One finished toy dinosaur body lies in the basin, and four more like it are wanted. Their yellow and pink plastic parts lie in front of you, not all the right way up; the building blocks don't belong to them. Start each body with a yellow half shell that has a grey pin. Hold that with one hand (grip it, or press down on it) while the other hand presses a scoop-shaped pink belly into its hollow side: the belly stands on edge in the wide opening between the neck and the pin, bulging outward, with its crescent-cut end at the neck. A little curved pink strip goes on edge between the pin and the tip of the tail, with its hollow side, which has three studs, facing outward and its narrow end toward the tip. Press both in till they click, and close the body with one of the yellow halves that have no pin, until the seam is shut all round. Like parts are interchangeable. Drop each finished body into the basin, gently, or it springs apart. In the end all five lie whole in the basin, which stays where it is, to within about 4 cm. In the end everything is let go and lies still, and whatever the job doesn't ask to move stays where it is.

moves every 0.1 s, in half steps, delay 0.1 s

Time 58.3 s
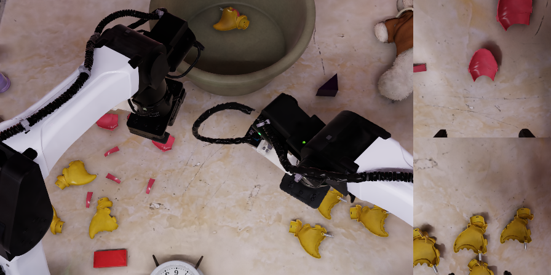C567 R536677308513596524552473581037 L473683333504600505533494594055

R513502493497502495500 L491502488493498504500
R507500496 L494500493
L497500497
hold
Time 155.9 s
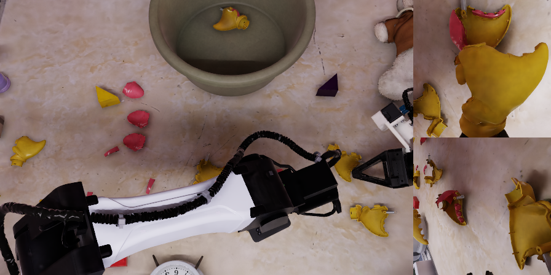C567 R562696314417556506555579529011 L513690299499597526543524413021

L496500516506494500500
L497500511504496501500
L500502506
hold
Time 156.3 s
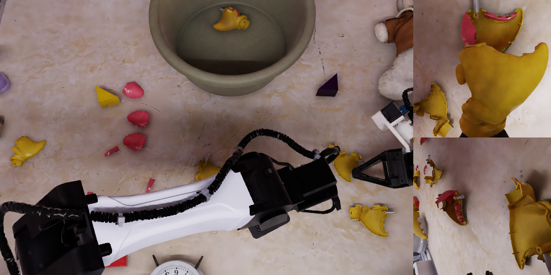C567 R562696314417556506555579529011 L512690301499596529545526415021

hold
hold
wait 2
L512504505
L522510513500500502500
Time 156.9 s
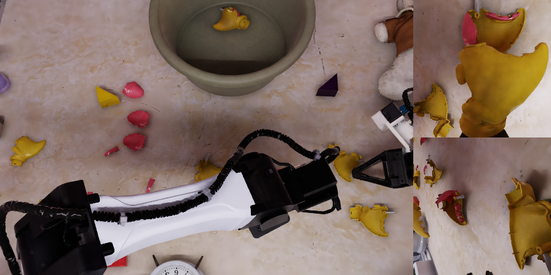C567 R562696314417556506555579529011 L512690301498596529545527415021

L528518520
L527524524
L516524521
L511520518
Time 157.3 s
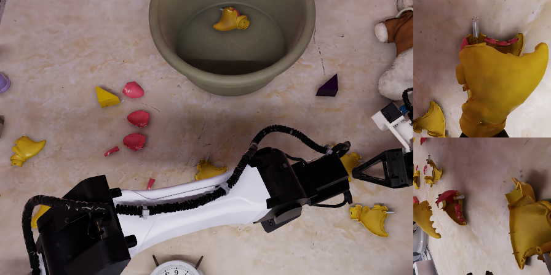C567 R562696314417556506555579529011 L517693304498596529546527415021

L504514509
L504510507
L503504503
hold
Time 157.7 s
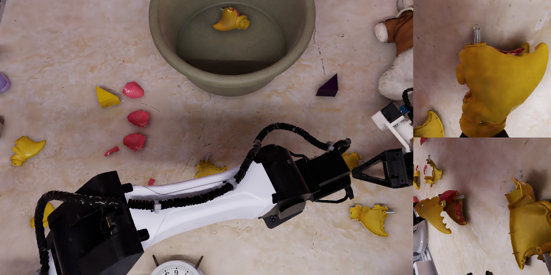C567 R562696314417556506555579529011 L518696306497596529546527416021

hold
hold
L499504502496504501500
L497506503492502502500
L497508503492502502500
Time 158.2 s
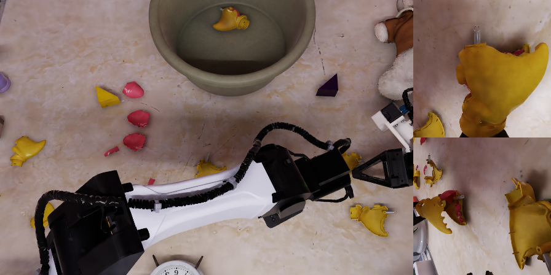C567 R562696314417556506555579529011 L518696306497596529546527415021

L500510498492502500500
L498512492494502500500
L500514492494502500500
L498518490494502501500
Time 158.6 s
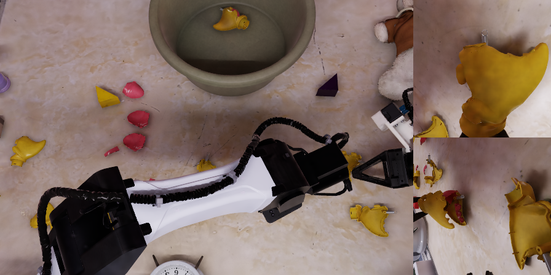C567 R562696314417556506555579529011 L518696308497596529546527415021

L496520491494502501500
L493522489494502501500
L491524490494502501500
L487526491492502502500
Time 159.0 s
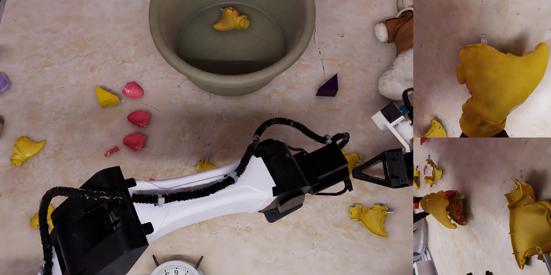C567 R562696314417556506555579529011 L519697308498596529546527415021

L488526493492502502500
L490526492492502502500
L489528490494502501500
L486530485491502504500
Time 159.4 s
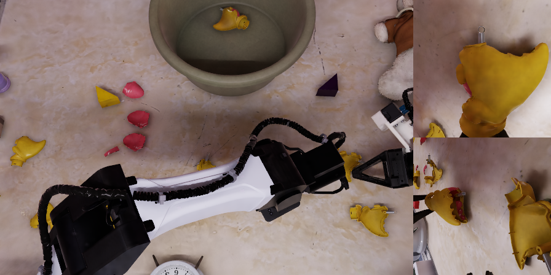C567 R562696314417556506555579529011 L518699309498596529546526415021

L481532480489502507500
L480530478488502509500
L475532475486502510500
L478530477488502509500
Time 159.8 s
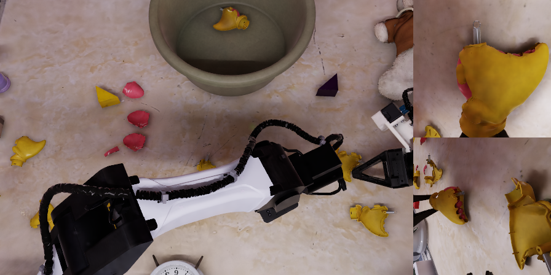C567 R562696314417556506555579529011 L517701309497596528546526415021

L478528477488502509500
L480526476488502509500
L480526476488502509500
L480526476488502509500
L480526476488502509500
L480524478490502509500
